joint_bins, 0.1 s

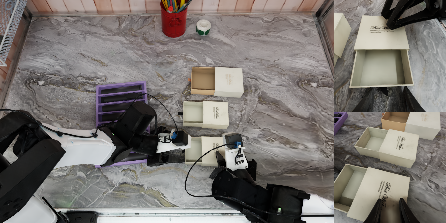R joints 68 61 14 -7 40 42, 181 -138 50, 76 18 -63, 23 -97 0, 27. L joints -42 104 36 19 42 34, 194 -20 18, -8 -82 -57, -100 7 5, 43. Camera 29 8 693, 40 1 -92, 0 -100 -1

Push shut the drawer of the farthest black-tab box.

128 128 128 127 128 128 74 126 129 129 130 126 126 119
